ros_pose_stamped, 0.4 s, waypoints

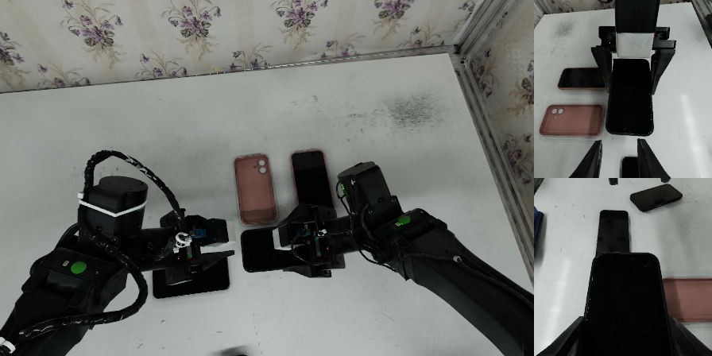R 305 -67 92, 7 79 -61, 100 -2 8, 74. L 311 39 164, 10 -80 -59, -99 -5 -10, 33. Camera 174 -15 761, 37 -5 -93, -13 -99 0
right_pose: {position: {x: 0.3055, y: -0.0669, z: 0.0925}, orientation: {x: -0.630, y: -0.640, z: -0.338, w: 0.282}}
right_gripper: {position: 0.0745}
left_pose: {position: {x: 0.3106, y: 0.0388, z: 0.1639}, orientation: {x: 0.629, y: -0.630, z: 0.359, w: 0.280}}
left_gripper: {position: 0.0327}

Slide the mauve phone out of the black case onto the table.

right_pose: {position: {x: 0.2979, y: -0.0660, z: 0.0922}, orientation: {x: -0.631, y: -0.634, z: -0.327, w: 0.304}}
right_gripper: {position: 0.0562}
left_pose: {position: {x: 0.2969, y: 0.0161, z: 0.1253}, orientation: {x: 0.625, y: -0.632, z: 0.328, w: 0.320}}
left_gripper: {position: 0.0318}
